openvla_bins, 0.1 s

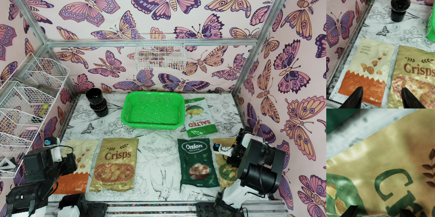R 363 285 894, 0 64 77, 47 -68 56, 44. L -399 207 688, -19 -10 98, 96 -21 17, 55. Camera 895, 0 -63 -78

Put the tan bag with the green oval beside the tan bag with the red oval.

128 124 123 128 128 128 116 128 128 128 128 128 128 148
